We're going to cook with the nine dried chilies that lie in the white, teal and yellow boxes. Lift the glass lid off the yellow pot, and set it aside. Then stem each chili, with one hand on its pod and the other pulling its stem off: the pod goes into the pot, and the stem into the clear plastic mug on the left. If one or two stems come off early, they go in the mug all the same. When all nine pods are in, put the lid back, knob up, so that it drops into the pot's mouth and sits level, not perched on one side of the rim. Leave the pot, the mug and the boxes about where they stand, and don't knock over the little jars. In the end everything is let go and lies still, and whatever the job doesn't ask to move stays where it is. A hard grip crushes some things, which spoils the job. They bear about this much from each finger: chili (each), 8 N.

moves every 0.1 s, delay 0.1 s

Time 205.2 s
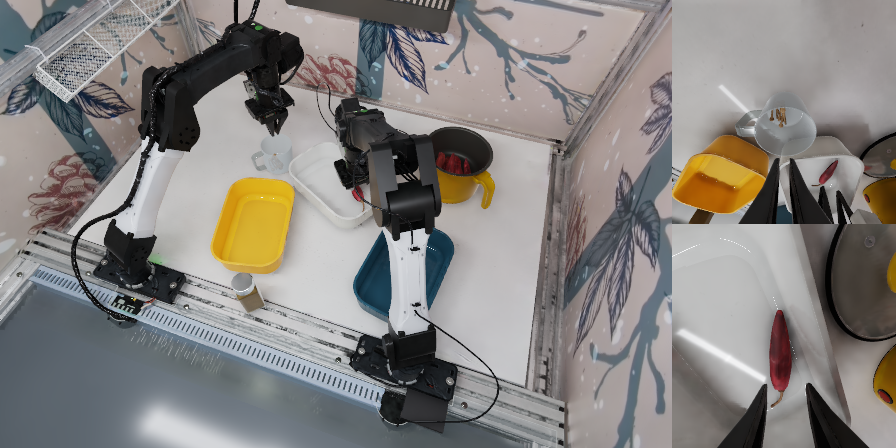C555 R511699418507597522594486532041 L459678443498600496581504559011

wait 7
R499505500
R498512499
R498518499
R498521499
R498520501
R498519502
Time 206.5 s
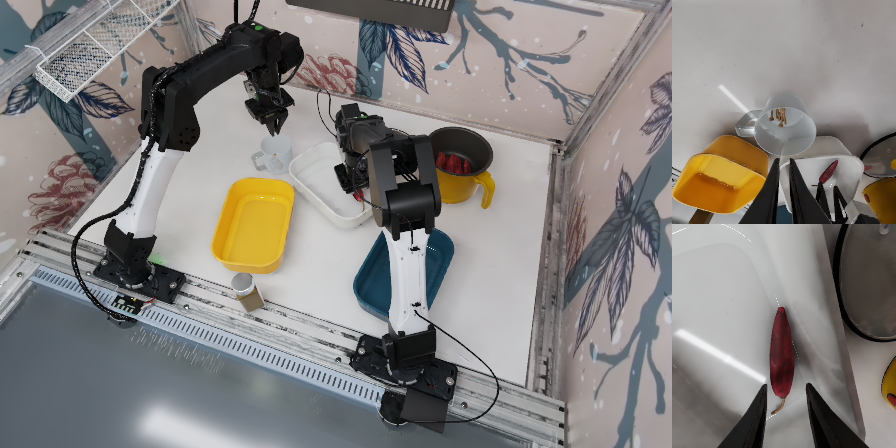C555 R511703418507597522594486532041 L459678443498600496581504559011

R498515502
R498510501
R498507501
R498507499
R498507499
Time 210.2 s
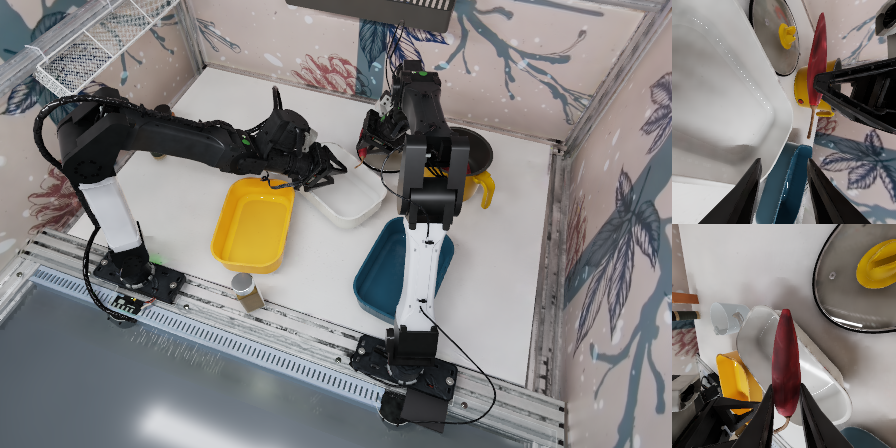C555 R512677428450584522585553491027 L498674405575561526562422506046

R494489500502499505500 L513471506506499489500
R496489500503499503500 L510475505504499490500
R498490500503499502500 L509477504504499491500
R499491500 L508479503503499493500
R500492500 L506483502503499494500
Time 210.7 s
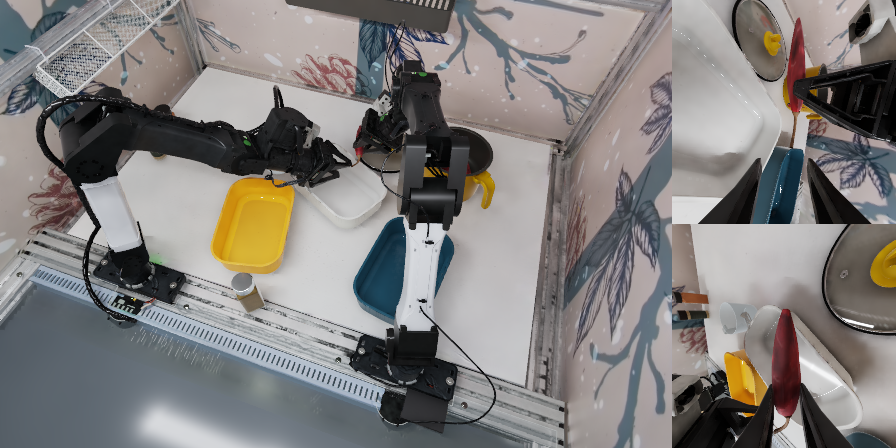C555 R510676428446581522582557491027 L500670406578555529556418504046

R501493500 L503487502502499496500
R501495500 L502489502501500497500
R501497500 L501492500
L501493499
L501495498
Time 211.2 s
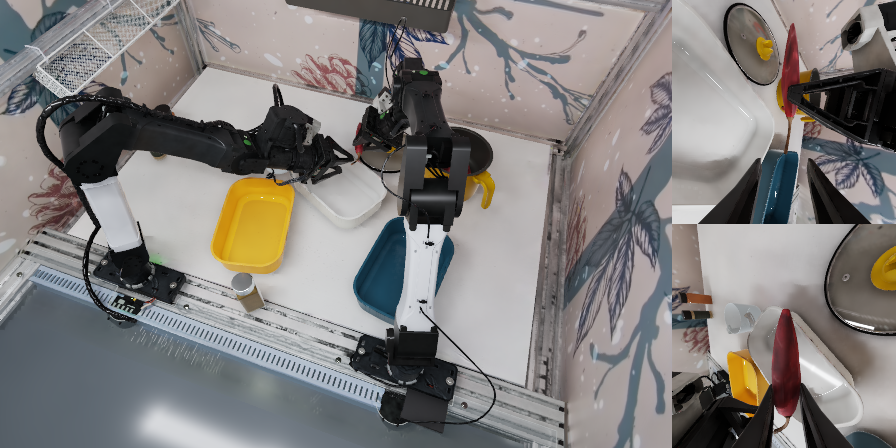C555 R510674428446581523582557492027 L501668407580552531553416503046

L500496499
L499498499
hold
L499502498
L499503499
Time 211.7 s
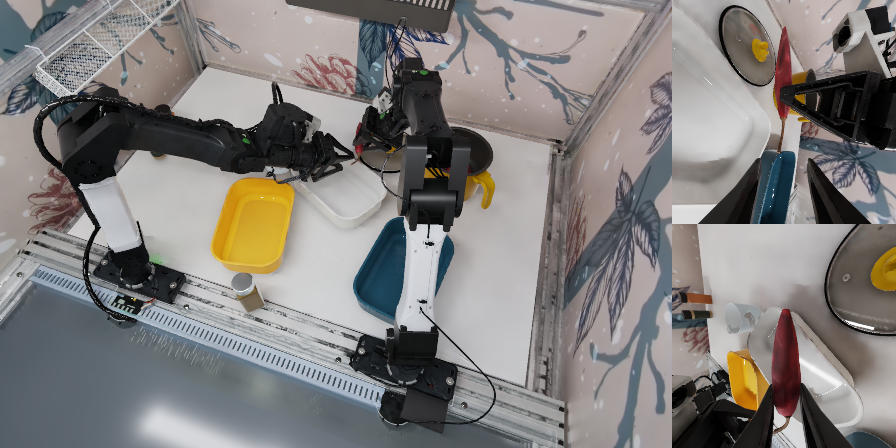C555 R510674428446581524582557493027 L501666407581550531552415503046

L499503499
L499503499
L499503499
L499503499
L500503500
L500502500
hold
L509505503
L517509507
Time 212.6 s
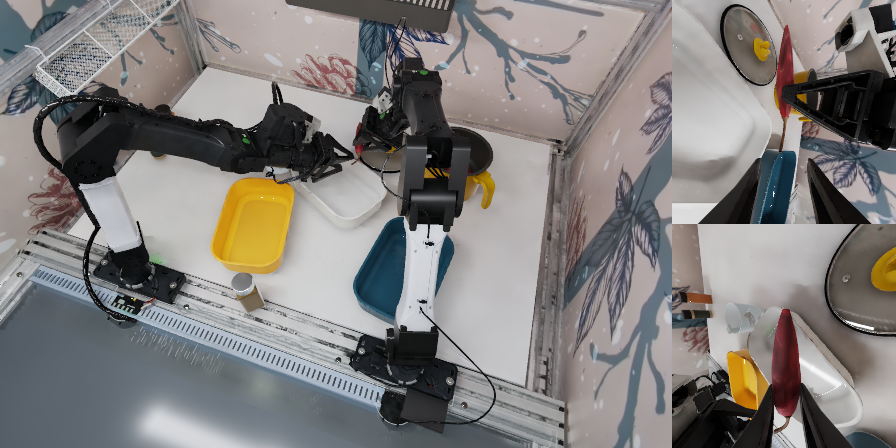C555 R510674428446581524582557493027 L501666407580551531553415503046

L524513510
L526520510
L521520507
L518515505
L513508504
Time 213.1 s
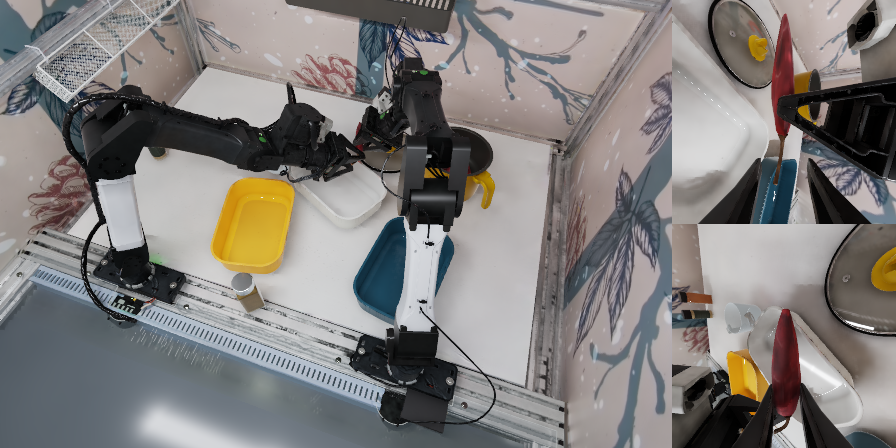C555 R510674428446581524582557493027 L508670410580552530554416503046

L511506503
L508505502
L507506501
L506507501
L506507501
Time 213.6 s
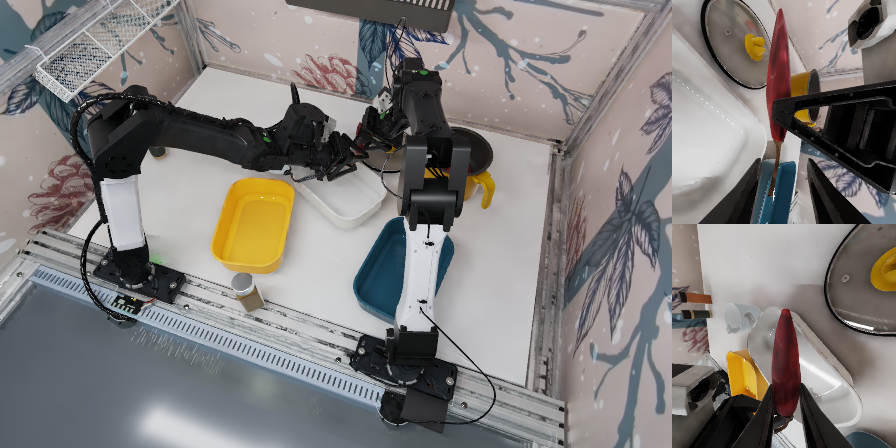C555 R510674428446581524582557493027 L510670411580552530553415503046

L506507501500500500460
L505507501500500500460
L502504501500499500481
L501499501
hold
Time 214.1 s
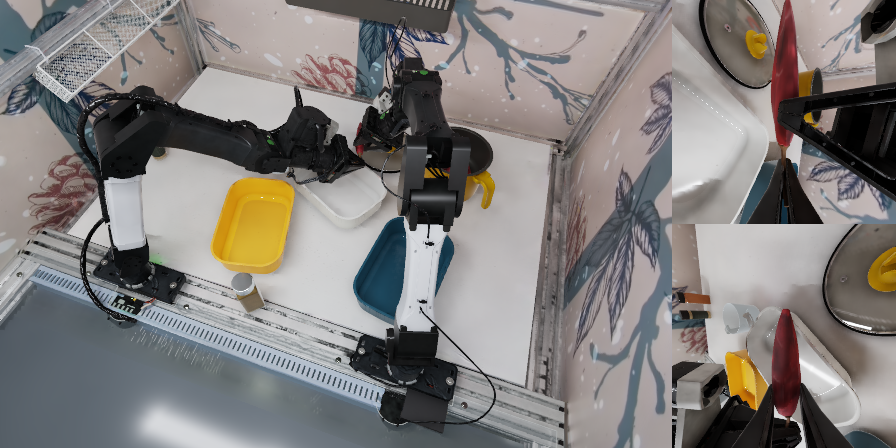C555 R510675428447581524582556493027 L511672411580552530554416503004

hold
hold
hold
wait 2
L501499501501500499509
L500499501501500499509
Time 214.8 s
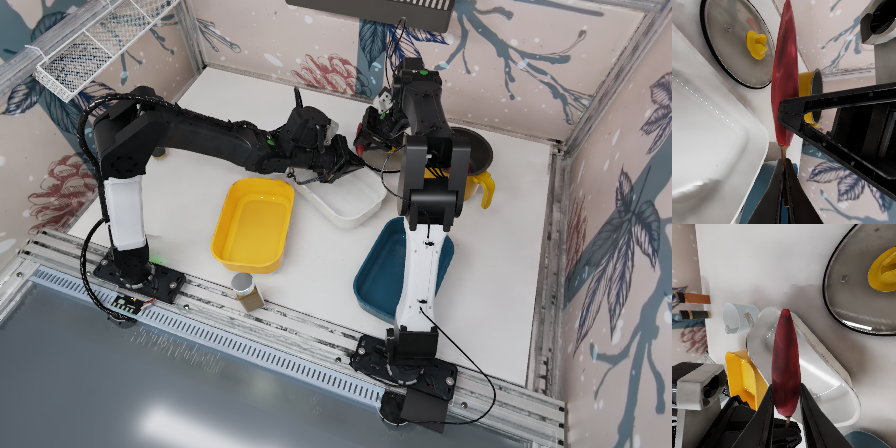C555 R510675428447581524582556493027 L511672411580552530553416504005

L500500500501500500505
L499503500
L498503500
L498503499
L499503499500501501494
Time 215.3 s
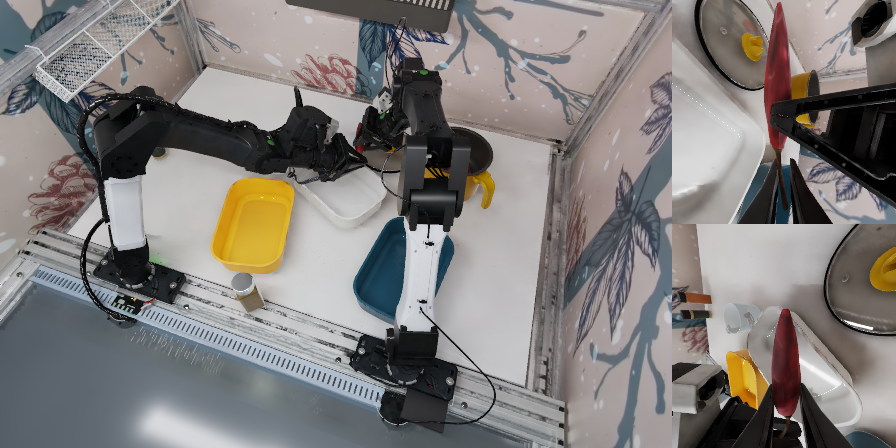C555 R510674428446581523582557493027 L512671411581550531552415503012

L498503499500501501494
L499503499
hold
hold
hold
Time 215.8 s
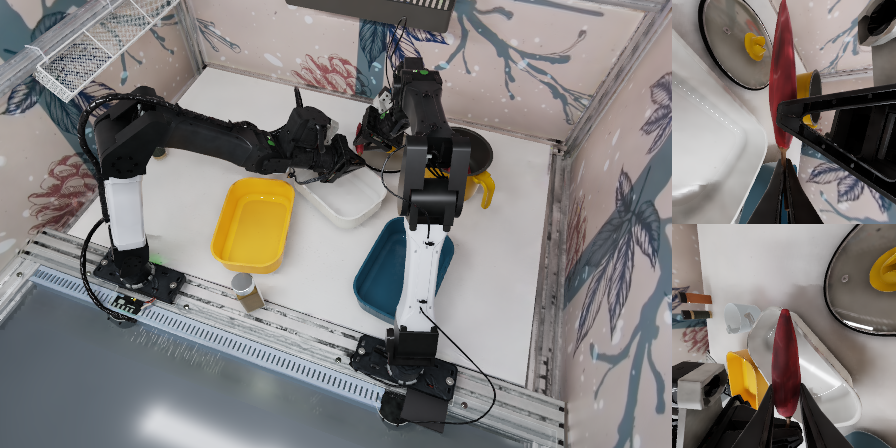C555 R510674428446581524582557493027 L511672411580551531553415503004

hold
hold
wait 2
R500501501 L498500495
R501501503 L497499490
R503501504500500499500 L493497484
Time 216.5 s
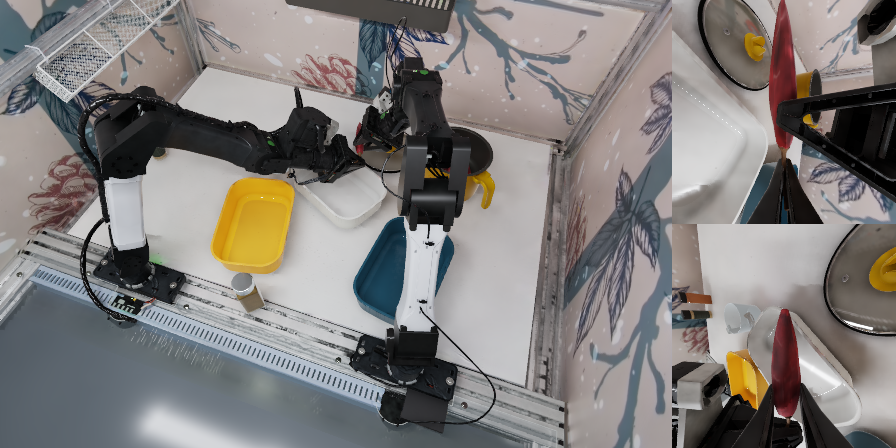C555 R510674428446581524582557493027 L511672411580551531553415502004

R505500506 L488494479
R520499507501501495500 L476496483495497507500
R535499507502501490500 L466497490491495512500
R560499500500501484500 L452500513485489521500
R578500495499502478500 L440507529479485529500
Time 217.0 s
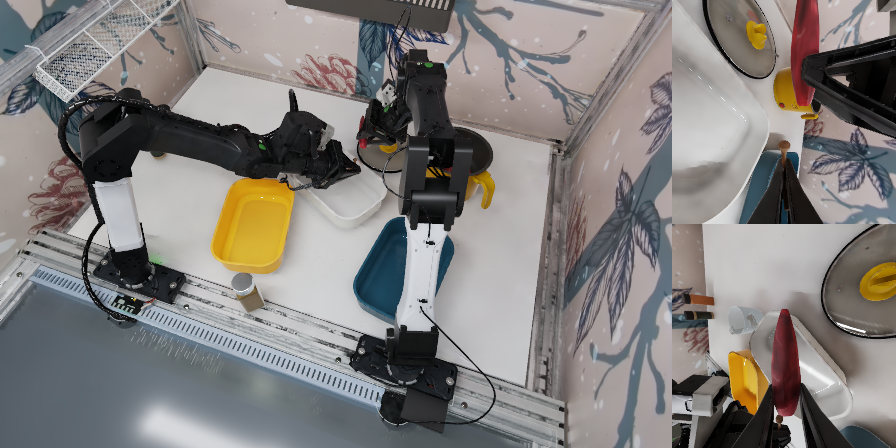C555 R514670429448582526584555495027 L507670405579555529556417503004

R588500491498502475500 L430513544474481537500
R589501486497501473500 L422519544470481542500
R585506485496500473500 L417532536466482547500
R582511486495499473500 L412545528462483551500
R574521488495499473500 L408548519462484551500
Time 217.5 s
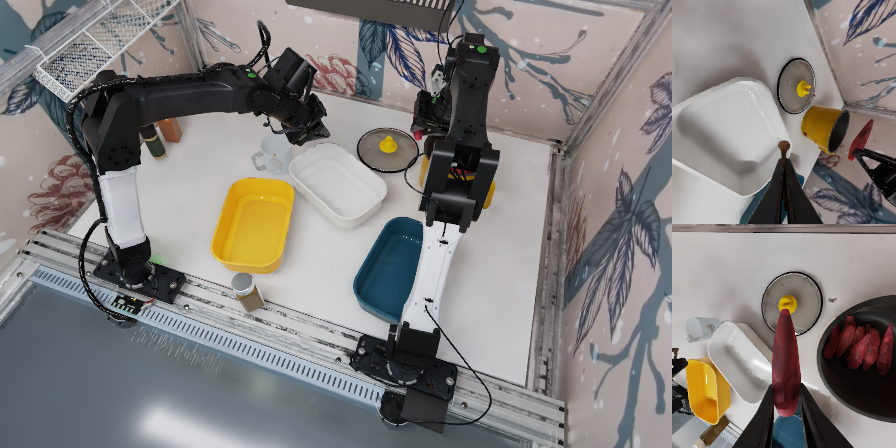C555 R546663428473591533595531492027 L489665430549583528575444535004

R569528491496499474500 L407541514464486548500
R555540493496499478500 L414536504470489540500
R545542497498499480500 L423533498476493532500
R532539502502500485500 L440537487482496523500
R523532506505500488500 L458538486488499516500
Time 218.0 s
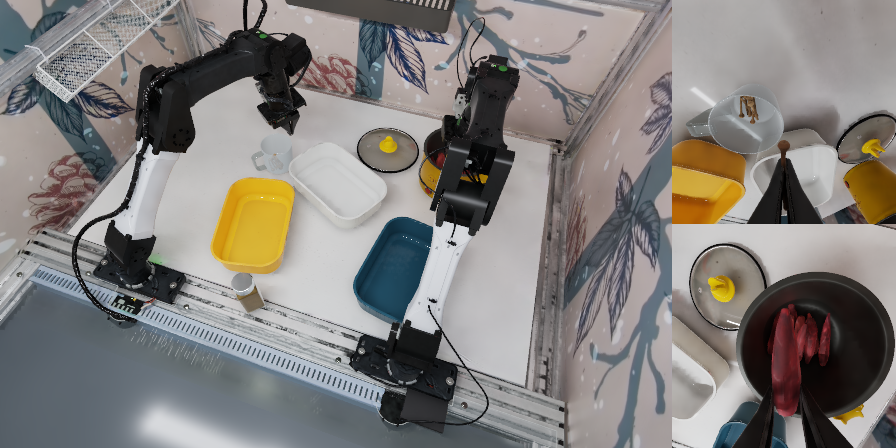C555 R566678424493597524599509492027 L467680445509600504581491558004

R518522510507500491500 L472542487492500511500
R516515513507501492500 L481540492496500508500
R515505511506501493500 L489530499499499505500
R513501507505502494500 L491524503500498504500
R510500502502502495500 L491515502499498505500
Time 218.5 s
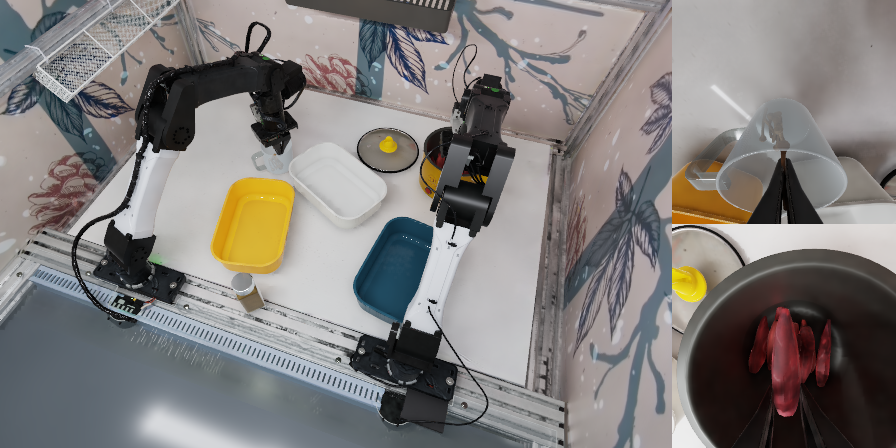C555 R569688426498596528600504494027 L461694442501600496582502558004

R509501499501502496500 L487512498497498506500
R509499498500502496500 L485510495496498507500
R508499498500502496500 L484508493496498507500
R507499498500501497500 L484507492495498508500
R505498498 L483507491495497508500
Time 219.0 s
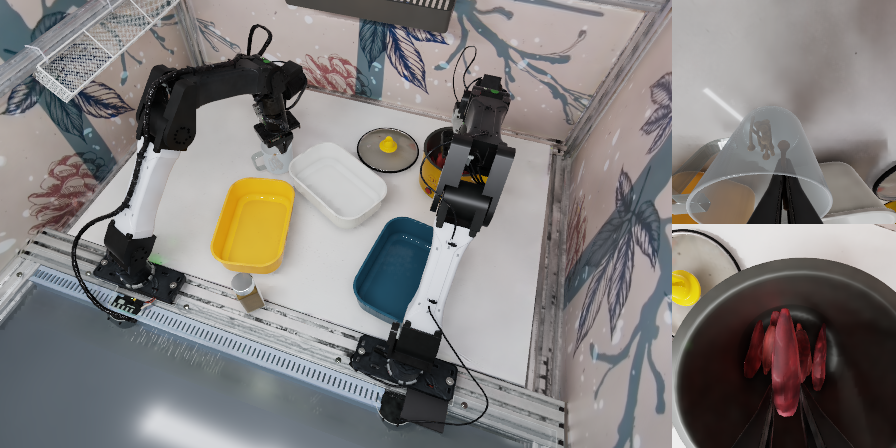C555 R570688427501596529600501493027 L462696445504600500582497557004

R503497499 L485506492495498507500
R501496500 L488504493496498505500
R500497500 L492502494497498504500
L496501495498499502500
L498501497
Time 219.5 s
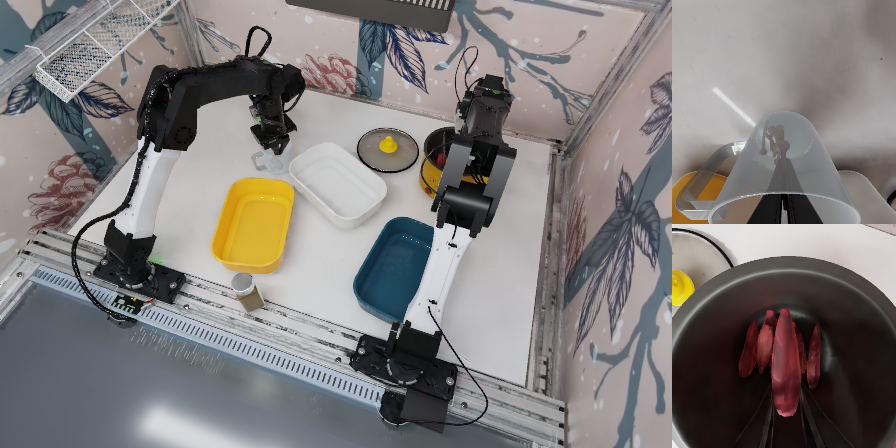C555 R571688426502595530600500493027 L459698443498600497581504558004

hold
hold
hold
hold
R499501500500500500508 L501500500500500500509
R499501500500500500508 L501500500500500500509
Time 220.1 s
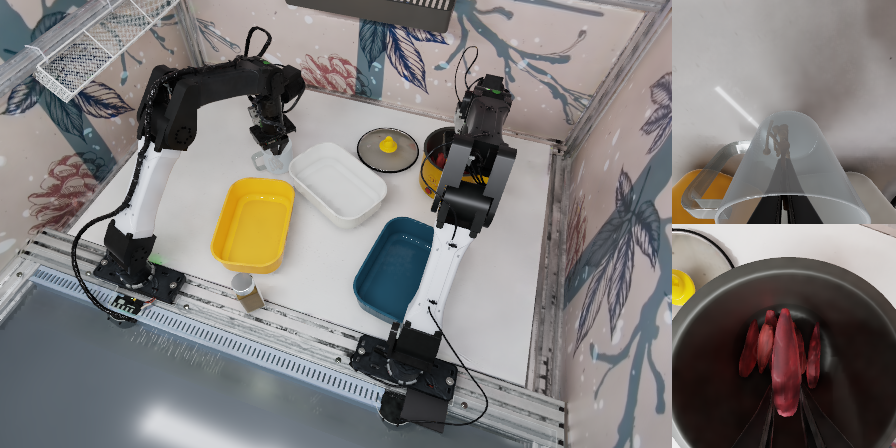C555 R571687426502595530600500493028 L458698443497600496581505559005

R499500500500500500505 L501500500500500500506
hold
hold
hold
R500484501 L501488501
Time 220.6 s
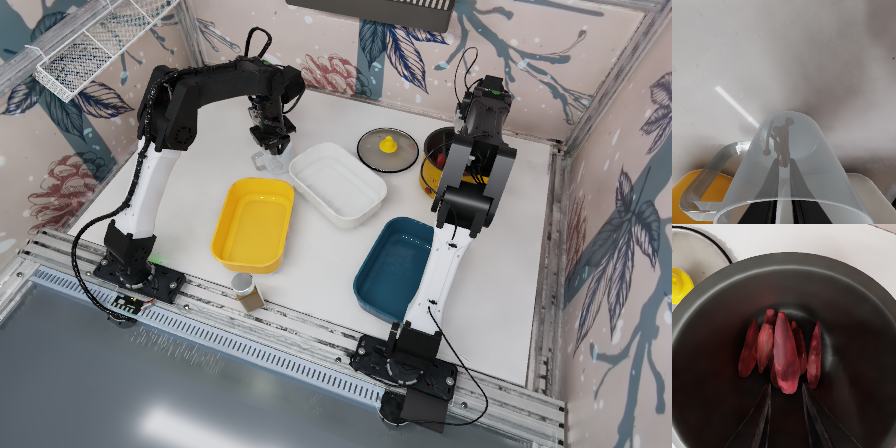C555 R571688426502596529600500493034 L458698443497600495581505559012

R500469501 L500476502
R495454504502501500522 L500461503
R489449506502501500522 L499450502
R470466511503502501512 L490450499500500500540
R452482518504503501500 L481455495498500501540
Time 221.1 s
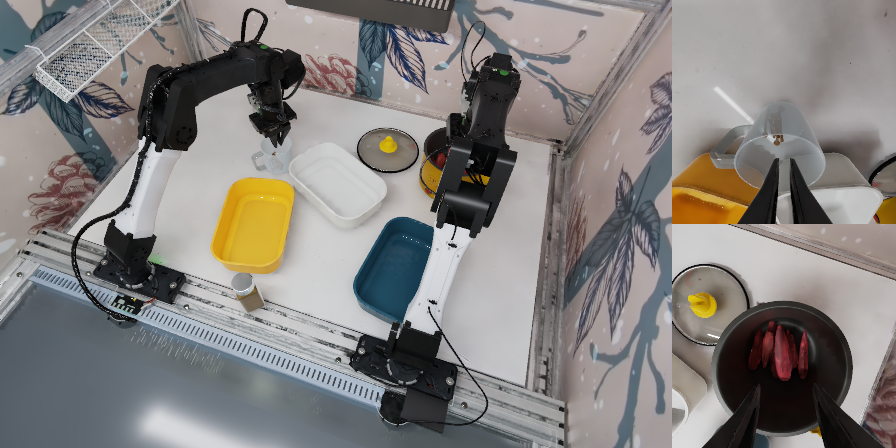C555 R572673429504593535600498492055 L460687445499600498581502559021

R434500527506503501500 L466465492497500502530
R429507535510505501500 L456466493498501501510
R438513538514507500500 L450465493501502499505
R449516540518510499500 L449463493502503498500
R464524537520511498500 L467469495504503497500
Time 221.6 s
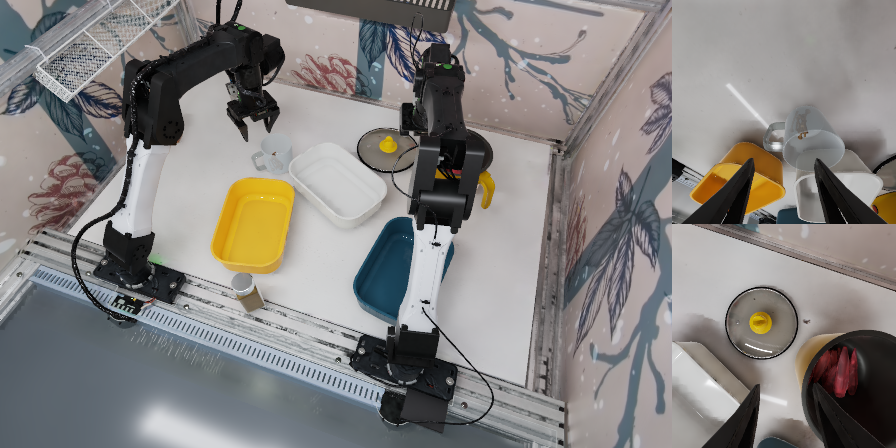C555 R543674438502591542600500495055 L446679443495600492579509561060

R473530536522511498500 L485478498504504497500
R480534534523510498500 L497487498503504498500
R481533536525509498500 L501491498502504498500
R489515532521508499500 L501491499502504498500
R494501528517506499500 L501491499502503498500
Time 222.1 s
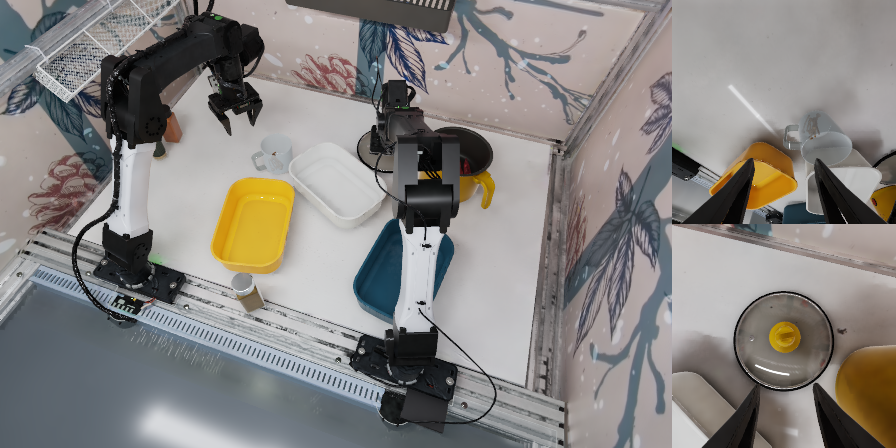C555 R532691443507584554599499489055 L439674443496600493578507562060

R500494523512505500500 L501491499502502498500
R503500515507504500500 L501491499502502498500
R503506508503503500500 L501492499
R502508506501503500500 L501496499
R502509503
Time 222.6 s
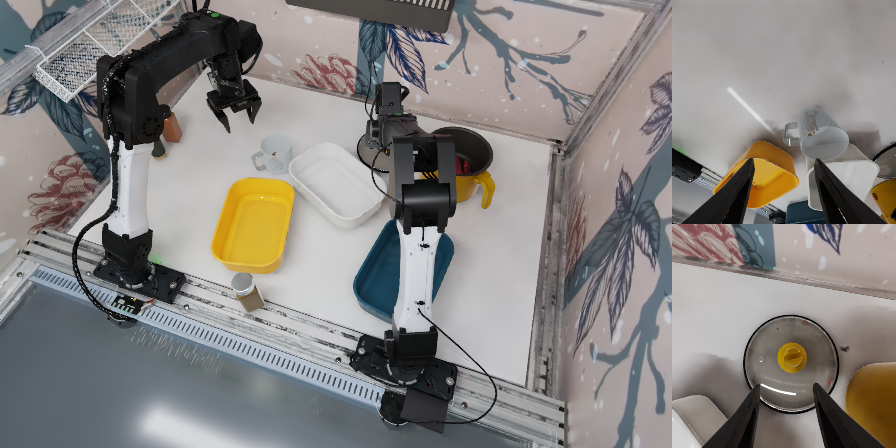C555 R530688450509575566599501486055 L439672443498600496580504559060

R501511501 L501502499
R501510500 L501502500
R500506500
hold
hold
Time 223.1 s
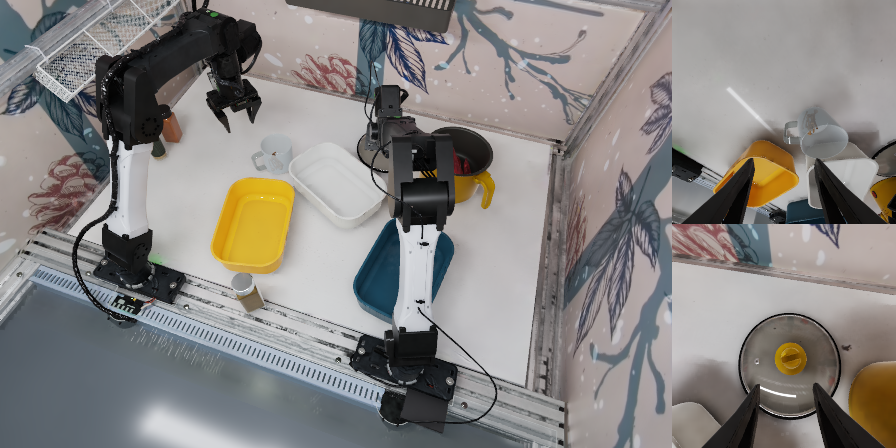C555 R530691450511575565599500483055 L439671443498600495581504559060

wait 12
R504507508
R509515515
R509523520
R509527520
R506522517
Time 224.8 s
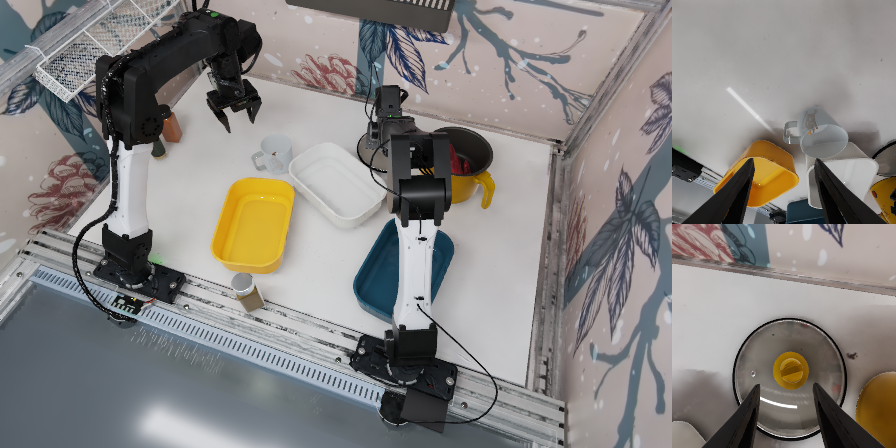C555 R532695455511575565598500482055 L439671443498600495581504559060

R503515516
R501506511
R500501507
R500500503
R500500502
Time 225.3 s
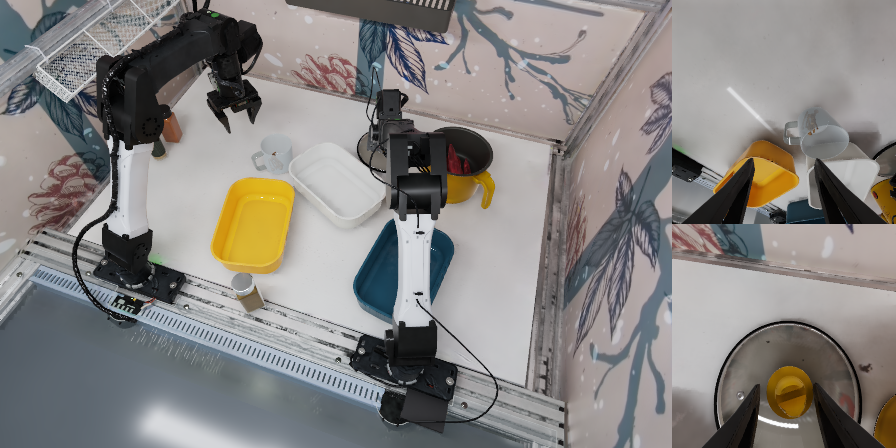C555 R533701459512576564598500482055 L439672443498600495581505559060

hold
hold
hold
hold
hold
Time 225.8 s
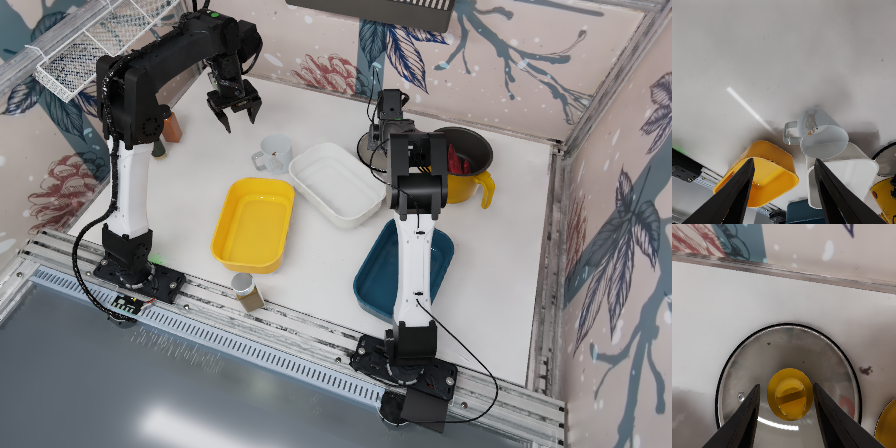C555 R533700459511575565599500483055 L439672443498600495581504559060

hold
R500502499
R500502499
R500502499
R500502499
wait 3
R500501499500500500465
R500501499500500500465
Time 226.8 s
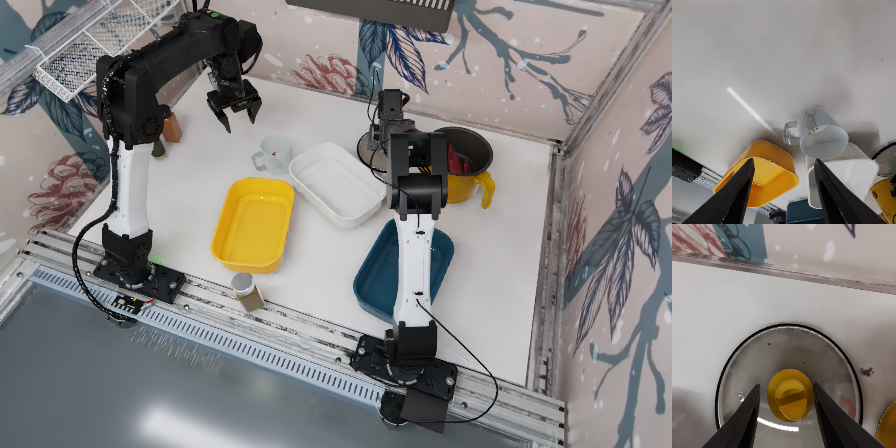C555 R533701459511575565599500484055 L439672443498600495581504559060

R500501499500500500481
R500501499500500500492
R500501499500500500492
R500501499500500500492
R499493499
R499484500
R498470501
R496456502
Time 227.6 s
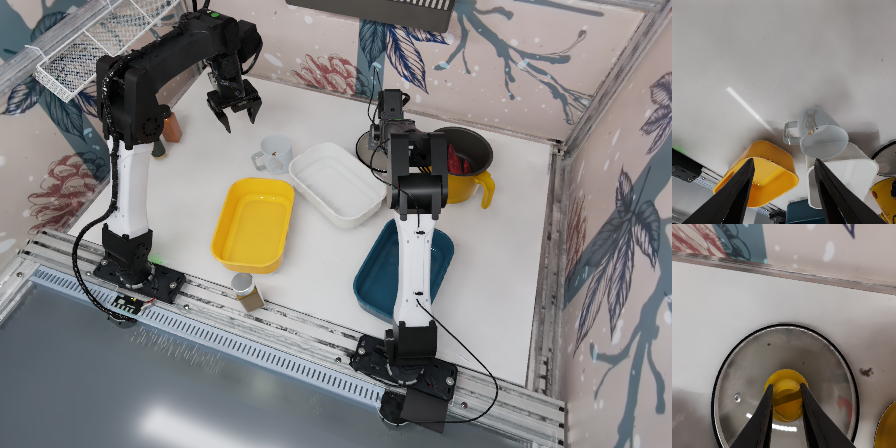C555 R533700459511575565599500484029 L439672443498600495581504559060

R494440504
R494426507503500500490
R494414508506501500490
R491408506507501500490
R490409499507501500490
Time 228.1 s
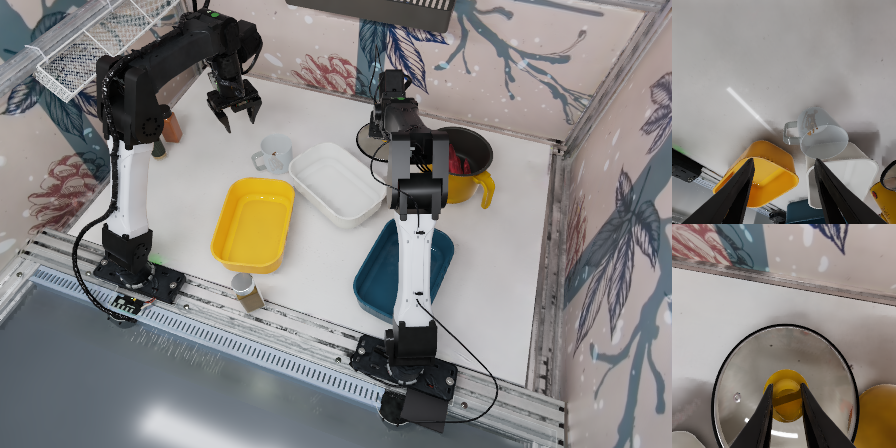C555 R533690460510579561599499484029 L439672443498600495581504559060

R491409494506501500490
R493412489506502500490
R496412486507502500490
R500424485508502500490
R504433484508502499490
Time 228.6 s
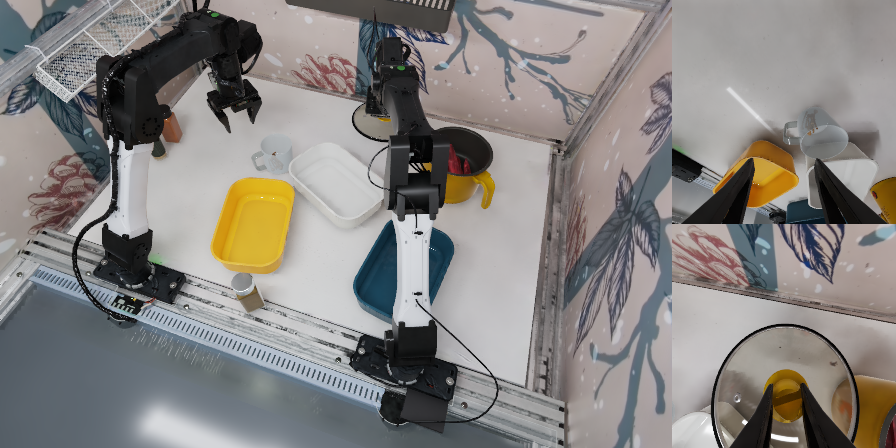C555 R530672459509580560599500485029 L439672443498600495581504559060

R516443482508502499490
R528452480509502499490
R542460474509502500490
R555462473510502500490
R558460476513501499490
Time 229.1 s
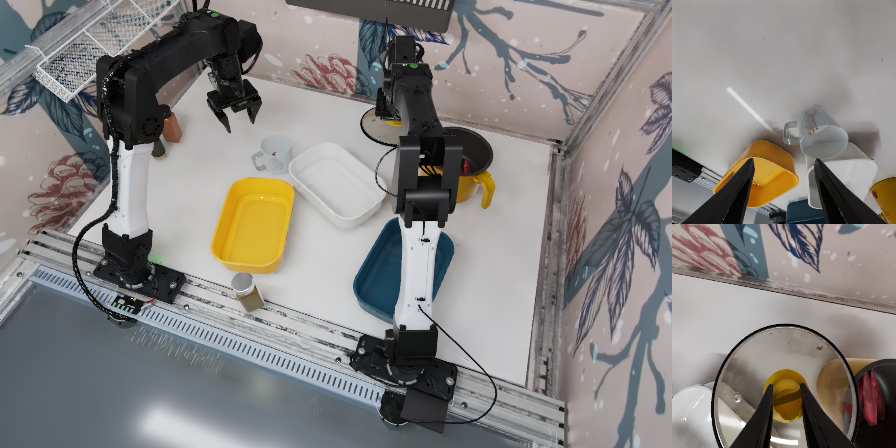C555 R535669451509582556599499484029 L439672443498600495581504559060

R555457479515499498490
R549460478514497498490
R547464479513496498490
R548467478512495498490
R549470477511495498490
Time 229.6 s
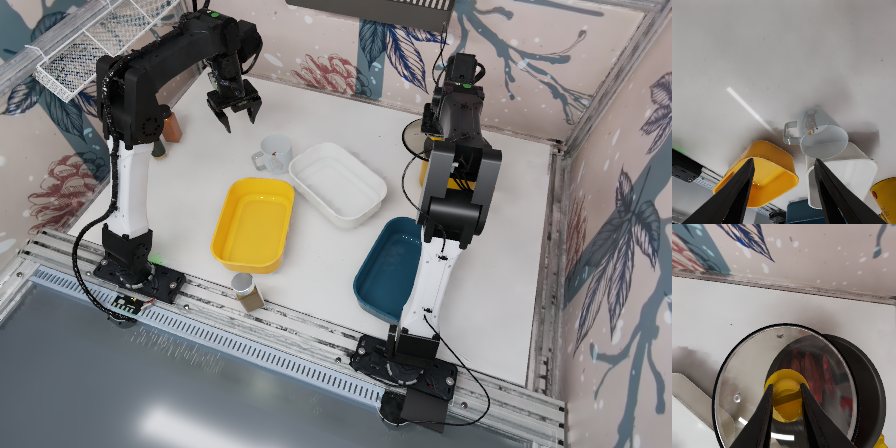C555 R562670437512581557598500479029 L439672443498600495581504559060

R531469485510495498490
R513468495509495497490
R497465504510495497490
R492465506510496497490
R493465505510497497490
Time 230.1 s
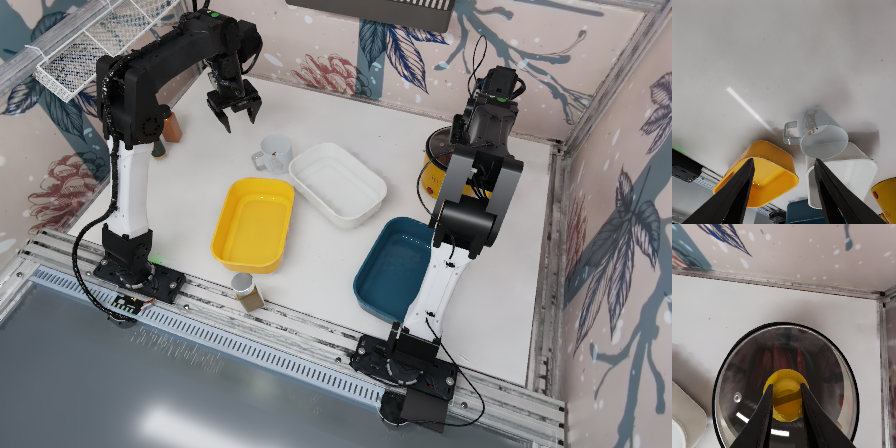C555 R575671430511581558598501480029 L439672443498600495581504559060

R494464506510497497490
R496465506510498497490
R498472505508499498490
R500484504505499499490
R501496503
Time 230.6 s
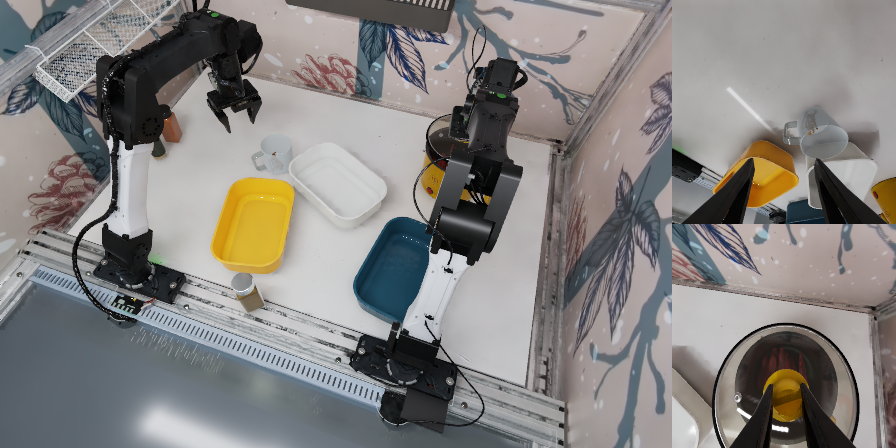C555 R573663431511576565598501483029 L439672443498600495581504559060

R502501502
R502501502
R502501502
R502501502
R502502501
R502504501
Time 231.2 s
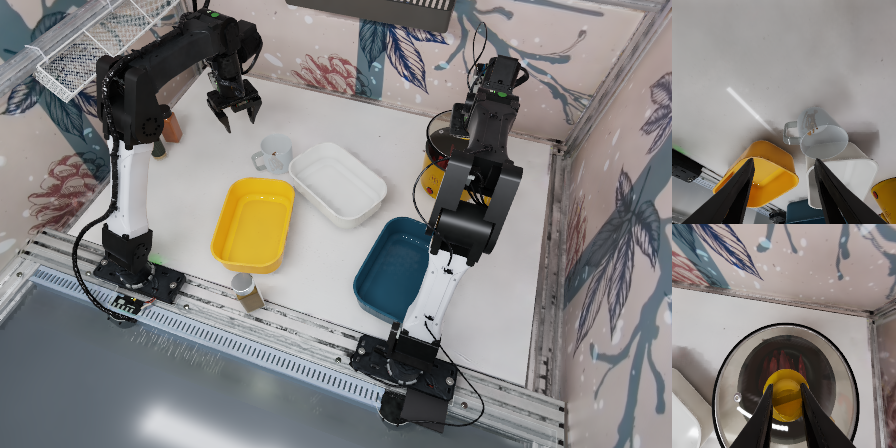C555 R572661432511574566599501483029 L439672443498600495581504559060

R501504500
R500504500
R500505500
R500505500
R500505500
R500504500
R500503500
hold
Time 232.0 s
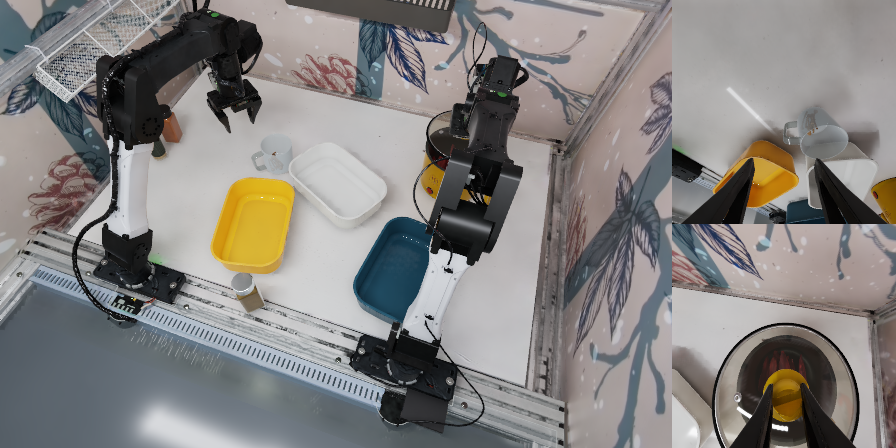C555 R573662432511575566599501483029 L439672443498600495581504559060

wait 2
R500506498
R500512497
R501517496
R500522495
R499521495
R500518497
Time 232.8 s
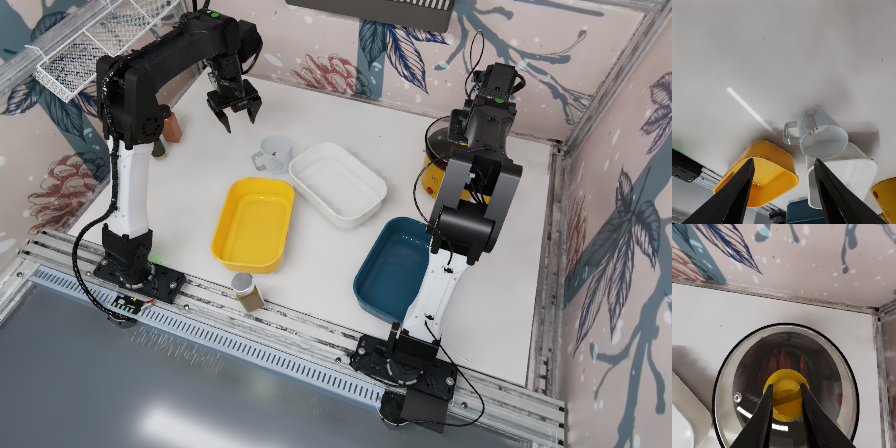C555 R572666432510575565599501484029 L439672443498600495581504559060

R500514498
R501511498
R501509498
R500509498
R500510497
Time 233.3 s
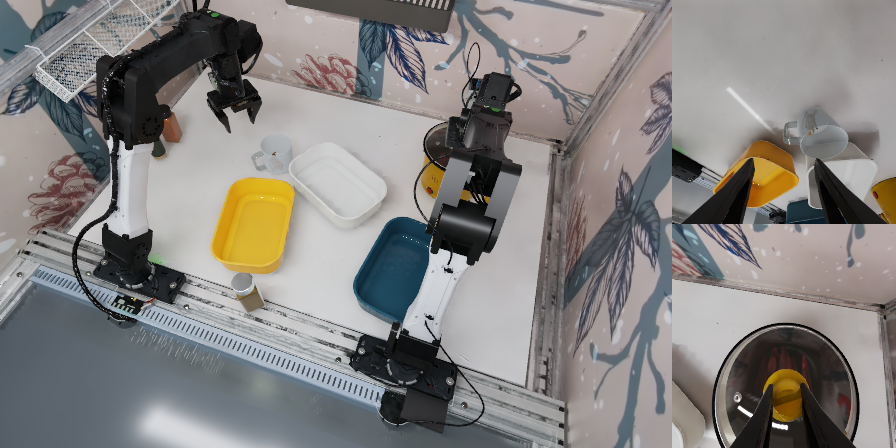C555 R572670432510575565599501484029 L439672443498600495581504559060

R500511497
R500511496
R500510496
R500509496499501501528
R500508496499501501528
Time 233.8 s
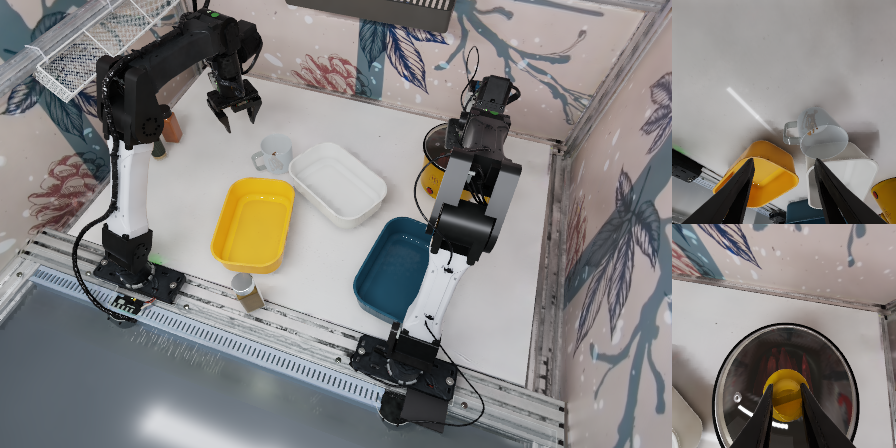C555 R572671432511574566599500484033 L439672443498600495581504559060

R500509495498501501519
R499512492496501502500
R498513490495501502500
R498513491495501502500
R498504487496501501500
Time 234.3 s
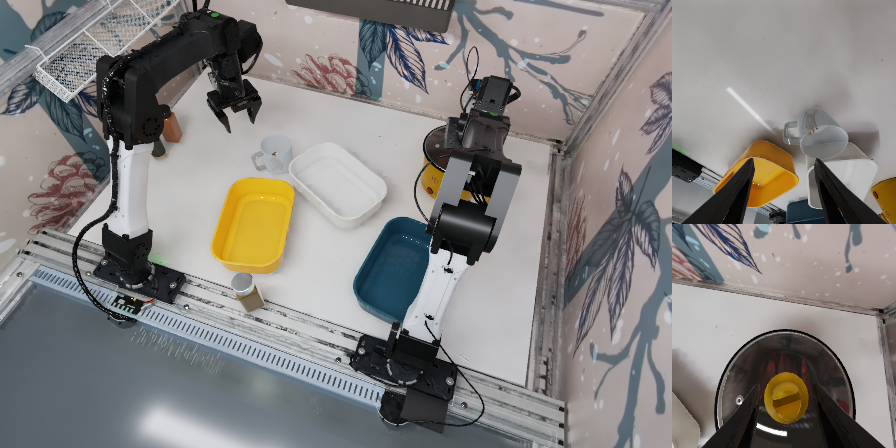C555 R572671433511573568599500484055 L439672443498600495581504559060

R498494484
R497482478
R497470475
R496461472
R495461470
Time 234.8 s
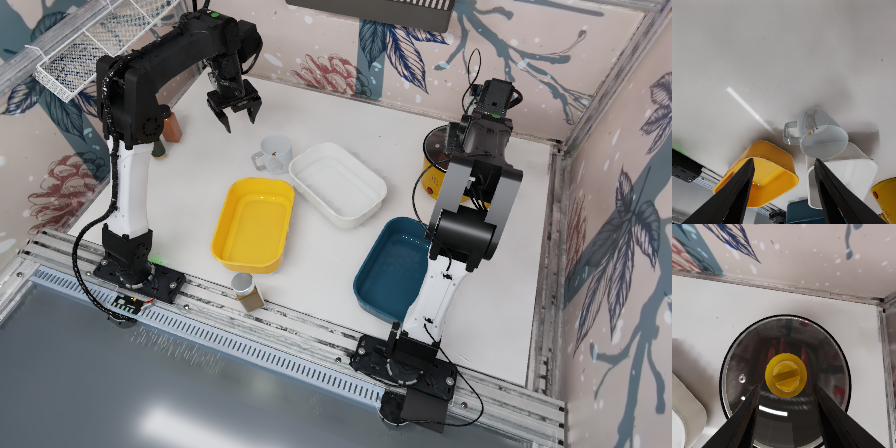C555 R572669427511575565599501483055 L439672443498600495581504559060

R495475477
R495489485
R496500492497498501500
R497502494497498501500
R498501496
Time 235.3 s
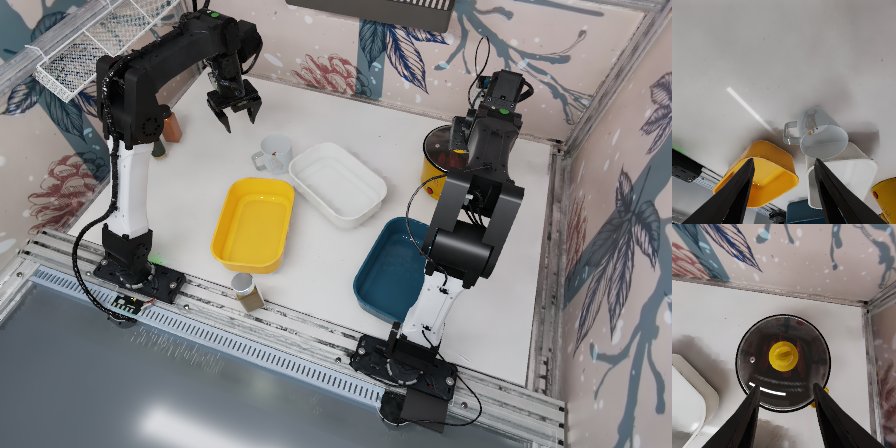C555 R571661421511574566598501483055 L439672443498600495581504559060

R499499498
R499498499
R500497500
R501496501
R501496501
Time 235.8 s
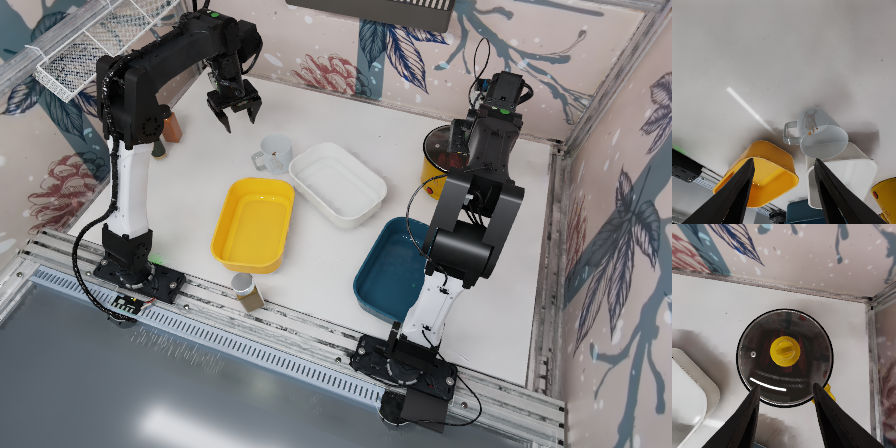C555 R571662420510576564599501484055 L439672443498600495581504559060

R501496501
R500496502
R500496502
R500496501
R500496501
R500496501
R500496501
R500496501
R500498501
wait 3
R472501495496494498479
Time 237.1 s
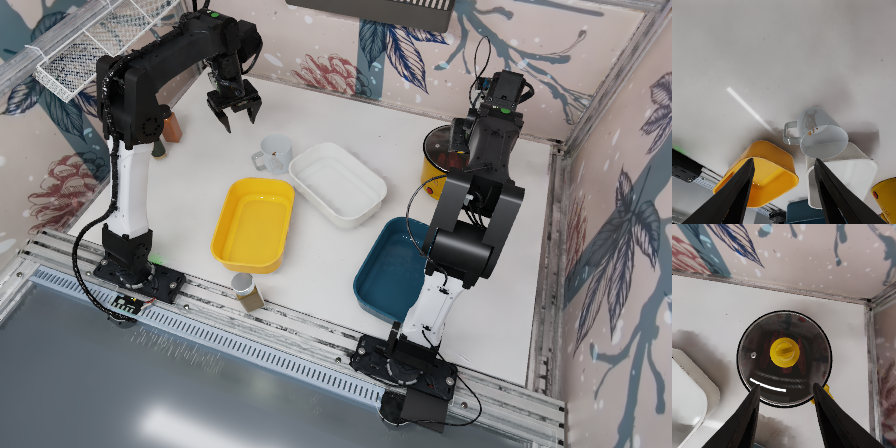C555 R571661420510575565599501484055 L439672443498600495581504559060

R444502490492487495479
R421505484488482493488
R412513478484480492500
R420524473481481491500
R427532471479483490500
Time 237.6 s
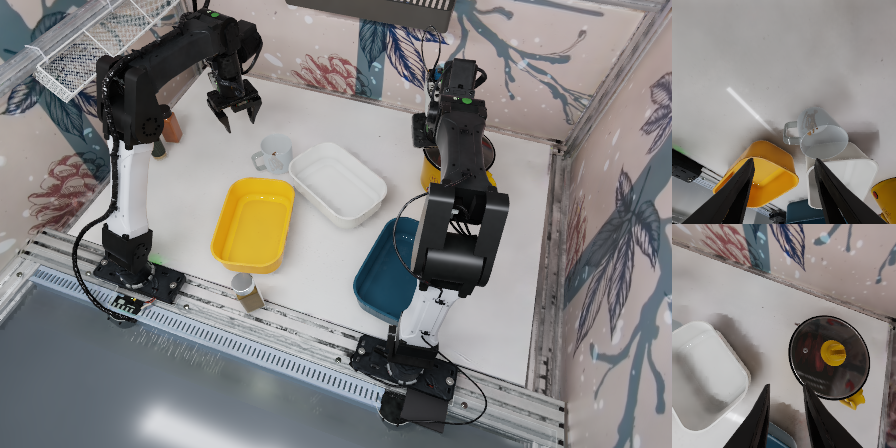C555 R547656419502576564600496502035 L439672443498600495581504559060

R434538472478483489500
R439540474479483489500
R444544477479483488500
R447547481480483488500
R447549482480482487500
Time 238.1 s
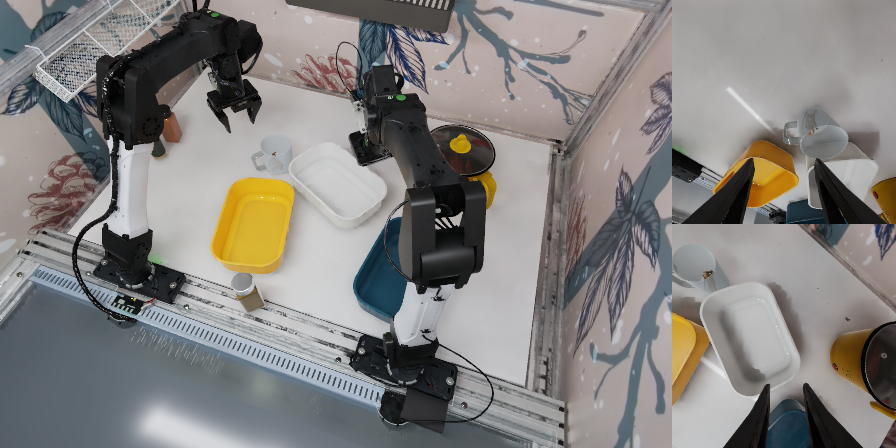C555 R512665411493588547593489534035 L439672443498600495581504559060

R447547482481481487500
R451545484482482488500
R455544484483483488500
R471543486486488489500
R485542487489492490500
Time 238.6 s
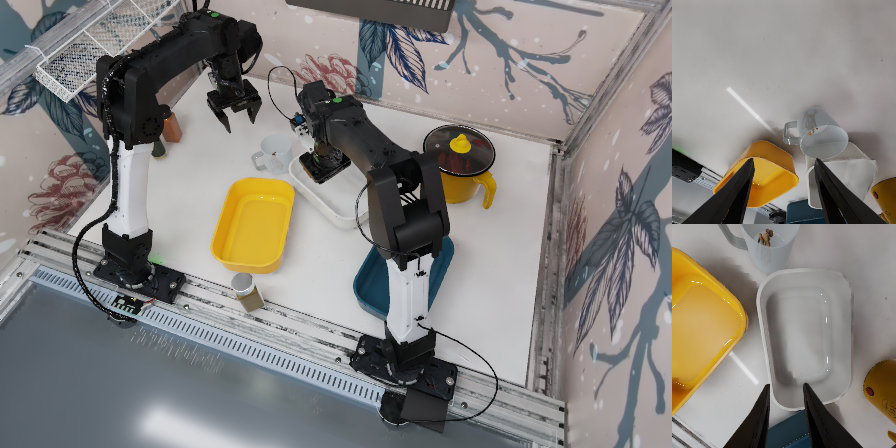C555 R487677406492595529580489559035 L439672443498600495581504559060

R499533490491496492500
R505525493493498493500
R507522494494499494500
R507521494494500494500
R507521494494500494500
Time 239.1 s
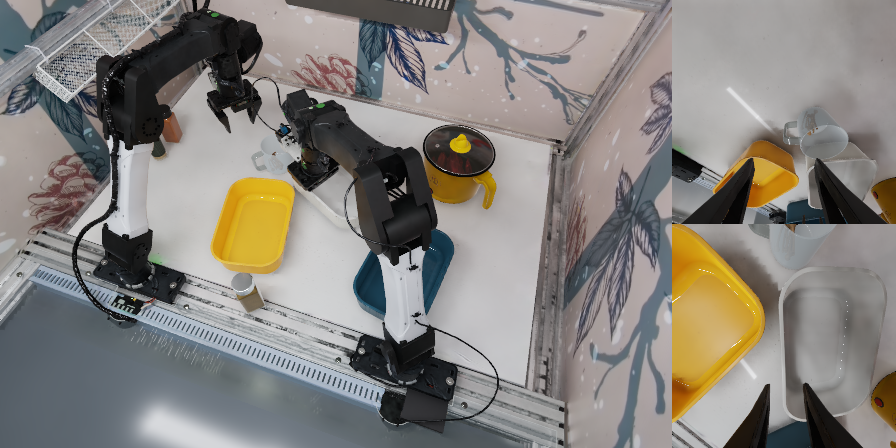C555 R483682405493596525576489564035 L439672443498600495581504559060

R507521494494500494500
R507519494495500495500
R506513494496500496500
R504507494497499497500
R502503497
